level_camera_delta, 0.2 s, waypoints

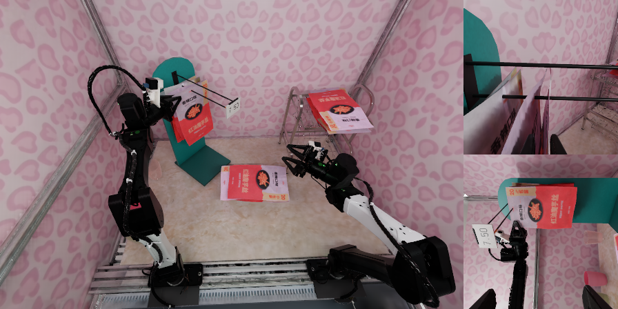R 209 541 479, -81 -7 58, -5 100 5, 69. L -208 410 642, 62 -5 78, 78 -3 -62, 14. Camera 870, 0 75 66, 100 0 0

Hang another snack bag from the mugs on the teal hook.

R514527487499492496499 L491505471494502498499
